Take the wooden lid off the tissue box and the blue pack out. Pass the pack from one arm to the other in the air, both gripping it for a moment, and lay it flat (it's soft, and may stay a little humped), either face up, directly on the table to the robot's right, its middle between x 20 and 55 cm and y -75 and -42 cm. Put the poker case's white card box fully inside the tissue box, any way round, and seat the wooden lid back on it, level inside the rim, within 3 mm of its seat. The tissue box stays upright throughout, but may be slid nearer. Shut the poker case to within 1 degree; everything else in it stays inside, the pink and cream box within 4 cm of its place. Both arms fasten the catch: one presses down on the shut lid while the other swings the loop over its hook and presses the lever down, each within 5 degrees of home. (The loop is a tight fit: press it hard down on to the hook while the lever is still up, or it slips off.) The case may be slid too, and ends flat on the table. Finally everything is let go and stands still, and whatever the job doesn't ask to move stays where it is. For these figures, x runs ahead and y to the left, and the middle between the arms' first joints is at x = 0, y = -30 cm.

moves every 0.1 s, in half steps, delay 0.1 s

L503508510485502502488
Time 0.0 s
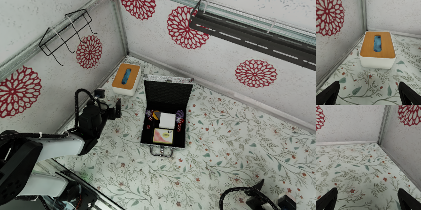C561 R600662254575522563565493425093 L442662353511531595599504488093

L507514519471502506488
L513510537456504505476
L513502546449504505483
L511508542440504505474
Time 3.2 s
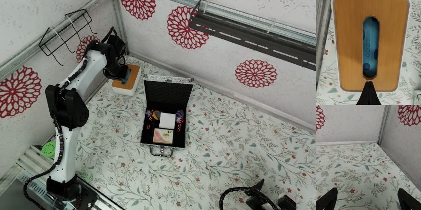C561 R600662254575522563565493425093 L452668385507597524598498479000

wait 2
L503510510504500500500
L505522516505502501500
L507536519
L508548516
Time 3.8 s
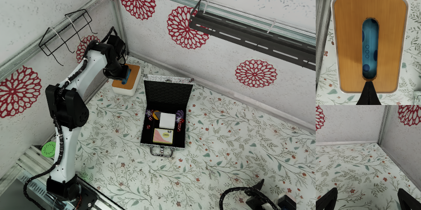C561 R600662254575522563565493425093 L452668386508596526598498478000

L507554512
L506554506
L506550506
L506544506
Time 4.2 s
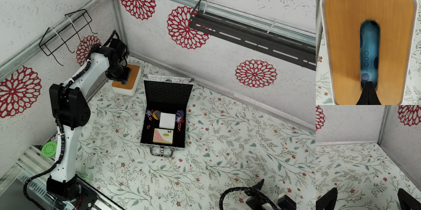C561 R600662254575522563565493425093 L453675387508596525598498478000

L506534506
L505526504
L500518496
L497514488
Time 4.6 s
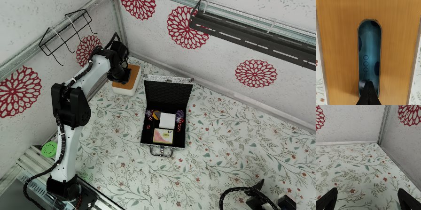C561 R600662254575522563565493425093 L453677388508596526598498478000

L492512475498502504500
L487500466
L476496449493504504500
L469498432488504507500
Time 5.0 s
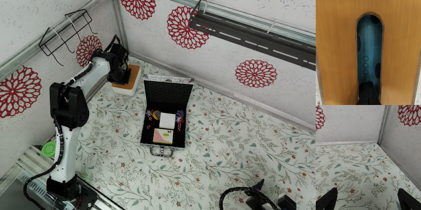C561 R600662254575522563565493425093 L453679386508596527597498477000

L463498422484506508500
L458500418482506509500
L458500413482506509500
L458500413482506509500
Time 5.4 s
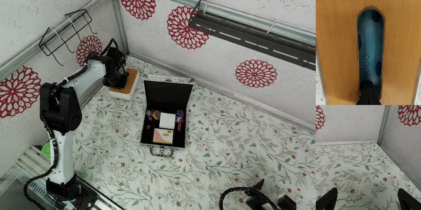C561 R600662254575522563565493425093 L448679377507597522597499474000

L457500412480506510500
L457498412480508510500
L460498417482506509500
L462498418482506509500
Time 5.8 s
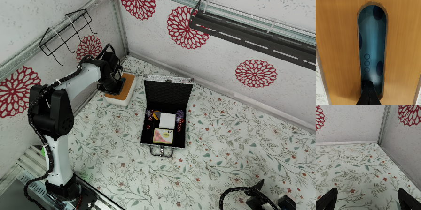C561 R600662254575522563565493425093 L443679368505599516596500471000

L473496439487504505500
L483496459490502503500
L494494485498500501500
L500494500506498499500
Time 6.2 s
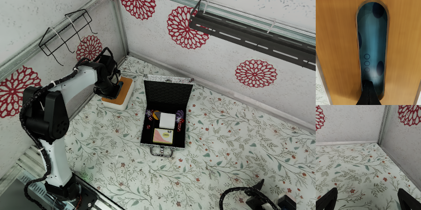C561 R600662254575522563565493425093 L441679364504599514595500469000

L505492516514498496500
L511492526519496496500
L511490526519496496500
L513486530520496495500
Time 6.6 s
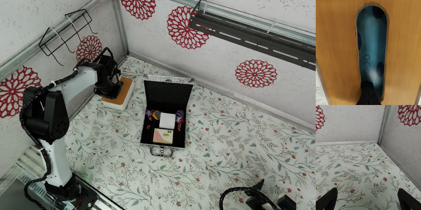C561 R600662254575522563565493425093 L442679366505598517595500469000

L512488528520496495500
L513488525519494496500
L513488522519494496500
L511486522516494495500
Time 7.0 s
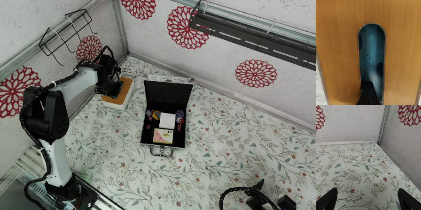C561 R600662254575522563565493425093 L443679369506597522595500470000

L513486522518494494500
L514488524518494494500
L515488521518494494500
L513488518514496496500
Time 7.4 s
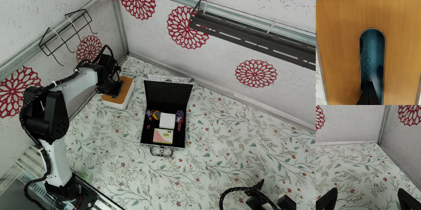C561 R600662254575522563565493425093 L444679371508596526596500471000

L512488512512496497500
L510488508511496498500
L510488506511496498500
L509490504508496498500
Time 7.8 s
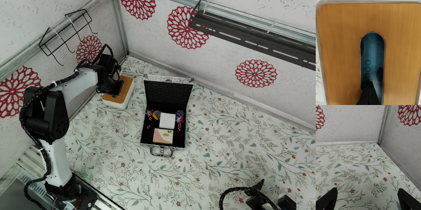C561 R600662254575522563565493425093 L444679372508595529596500472000

L509488504506498499500
L507490503
L504492500
L502494499
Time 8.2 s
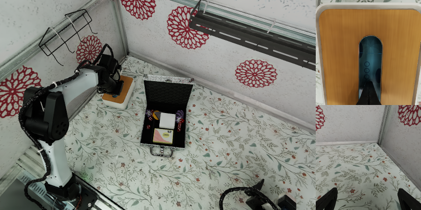C561 R600662254575522563565493425093 L445679373508595531596500473000

L499494498
L498496497
L498496497
L498496497
L498496497
L498498497
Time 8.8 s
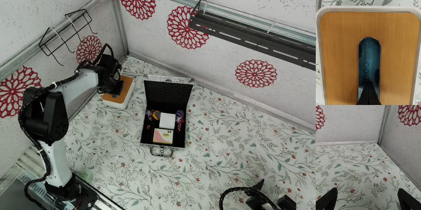C561 R600662254575522563565493425093 L445678373508595531596500473000

hold
hold
hold
hold
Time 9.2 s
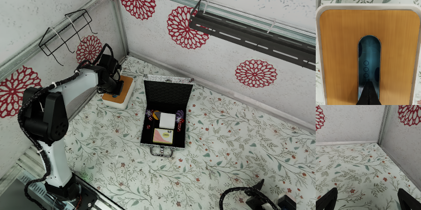C561 R600662254575522563565493425093 L445678372508595531596500473000

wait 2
L499498503502500499535
L499498503502500499535
L501498502502500499523
L500506500500500500519
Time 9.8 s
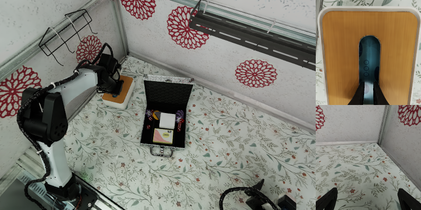C561 R600662254575522563565493425093 L445677372508594532596500473015

L500508500500500500519
L500508500500500500519
L501506502500500500519
L501506502500500500519
L499496503502500499519
L500486504504500500519
L501474506508500498519
L502462508510500497519
L500440504516500495519
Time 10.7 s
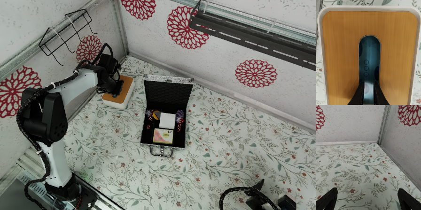C561 R600662254575522563565493425093 L445676372509594532596500473015

L499418503522500494519
L488424477518500494519
L480440454510502497519
L470466434502502499519
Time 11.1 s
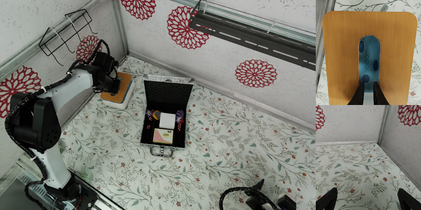C561 R600662254575522563565493425093 L444668369510592538596500473015

L467484424498504501519
L463492422497504502519
L472488449500502500519
L474484453502502499519
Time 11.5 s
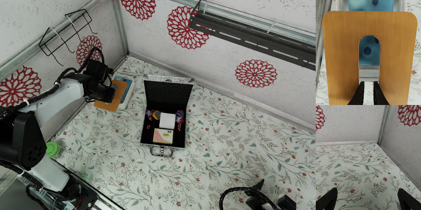C561 R600662254575522563565493425093 L439668355509593535596501472015

L473486446500504500519
L465492425497504499519
L471488443497504499519
L471490440497504499519
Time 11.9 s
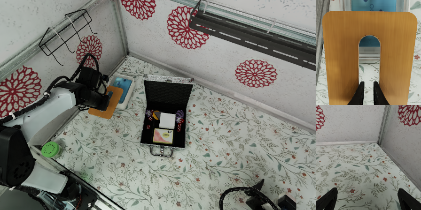C561 R600662254575522563565493425093 L434667345509594534596501471015

L472492438497504499519
L467500424496504500519
L467510433498504501519
L472524445500504500519
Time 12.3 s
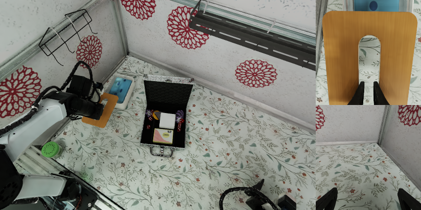C561 R600662254575522563565493425093 L430667335509594533596501471015

L480550463502504499519
L487564482503504498519
L495544503508502498519
L498534513510502497519
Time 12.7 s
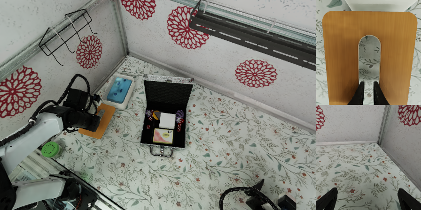C561 R600662254575522563565493425093 L426677326508595530595501470015

L500532516510502497519
L498538508505502497519
L498532504501502497519
L497526507501502497519
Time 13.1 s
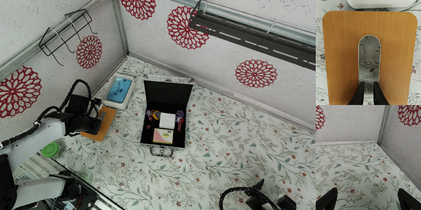C561 R600662254575522563565493425093 L426682326509594532595502470015

L499522510502502499519
L499524505500502500519
L499520503499502498519
L499518503499502498519
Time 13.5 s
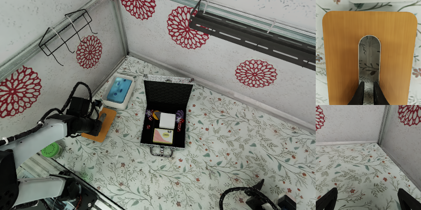C561 R600662254575522563565493425093 L426685327509594533595502470015

L499518503499500498519
L500522500497500499519
L499524498496500500519
L499518498497500499519
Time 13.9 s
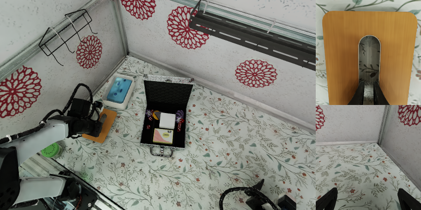C561 R600662254575522563565493425093 L426688326509594532595502469015

L498512501497500499519
L498508501499500498519
L499506503499500498519
L499506503497500499519
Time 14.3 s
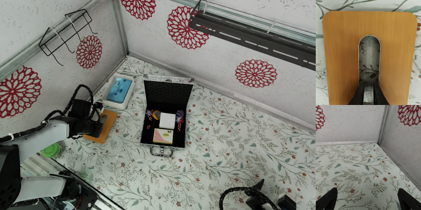C561 R600662254575522563565493425093 L426688326509594533595502469015

L500506500497500499519
L500504500497500499519
L499500503499500498519
L499500503500500500493
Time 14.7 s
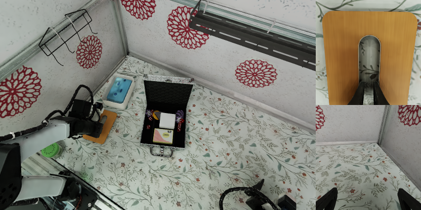C561 R600662254575522563565493425093 L426689326509594532595501470015

L499500503500502500493
L501500502500502500494
hold
hold
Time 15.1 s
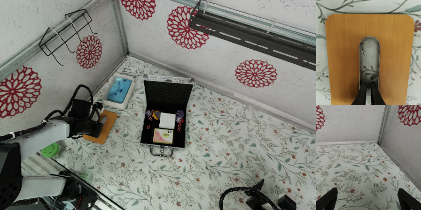C561 R600662254575522563565493425093 L425689326509594532595501469008

hold
hold
L500500500
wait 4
L497488488496500500500
L496478477490500503500
L498452485490500503508
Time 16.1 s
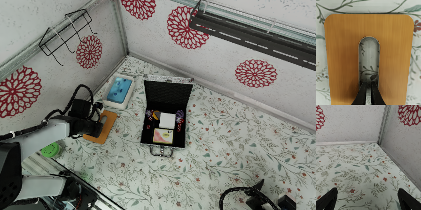C561 R600662254575522563565493425093 L425689325510595529595500469008

L502426496492500502508
L513404525497500502530
L521396539498498504526
L526420547491498505534
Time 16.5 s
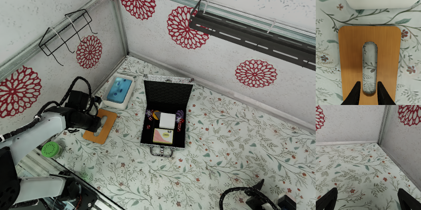C561 R600662254575522563565493425093 L428672333510595530595500468045

L530452547482496509520
L526482536476494510511
L525498538472492512516
L527500545474492511516
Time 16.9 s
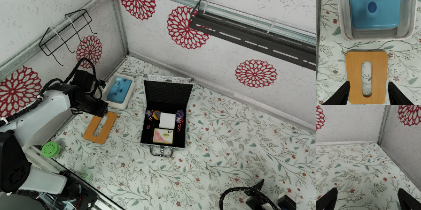C561 R600662254575522563565493425093 L433668343509597523595499468067

L529502553474492511508
L529506548477492512512
L525504538478494511512
L521502527483494510507
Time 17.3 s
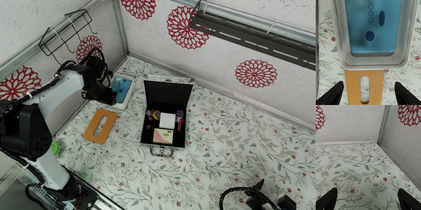C561 R600662254575522563565493425093 L438669355506599514595499470087

L516502519485494509500
L511502510489494509506
L509502507492496507506
L508502505495496508500
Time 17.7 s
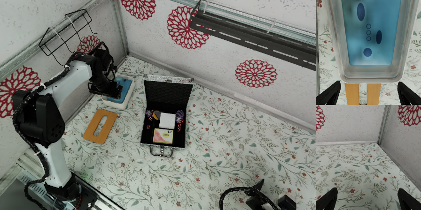C561 R600662254575522563565493425093 L441669361505599510596499471092

L508502505497496507500
L509502507497498507500
L509502507499498505500
L509502507499498505500
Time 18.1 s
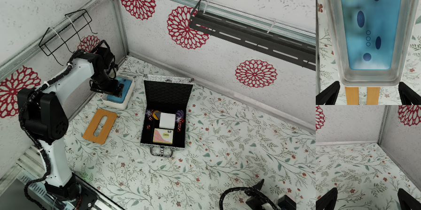C561 R600662254575522563565493425093 L442669364505599511596499472092

L508502505499498505500
L507502500499498505500
L505504497497498507500
L503504493497498507500
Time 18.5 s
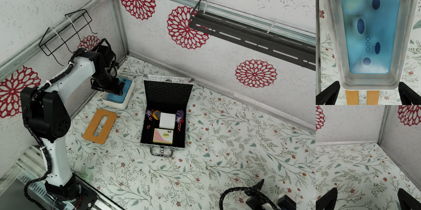C561 R600662254575522563565493425093 L442669365505599511596499471092

L503504493497498507500
L502504492499496505500
L502504492499496505500
L503504493
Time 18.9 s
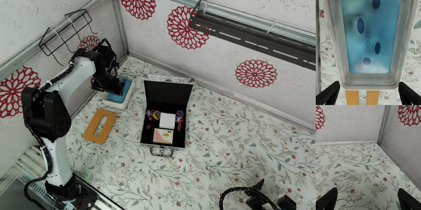C561 R600662254575522563565493425093 L443669365504599511596500472092

L500504493
L497502495
L496502498
L498502497
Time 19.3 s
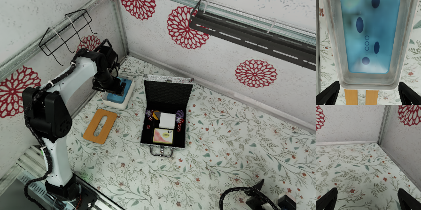C561 R600662254575522563565493425093 L443669365502599511596501473092

hold
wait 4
L500516500
L500530504
L502540508
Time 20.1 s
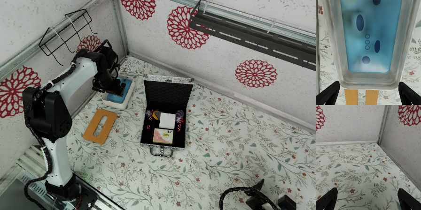C561 R600662254575522563565493425093 L442671363501600509596501473092

L504544514
L504544514
L504542514
L504528514
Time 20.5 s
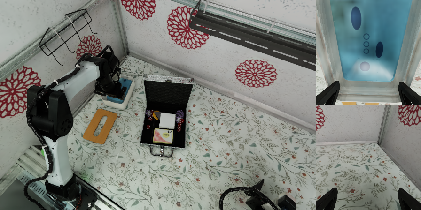C561 R600662254575522563565493425093 L442677363501600508596501473092

L504524514
L504524514
L503522512
L502520511
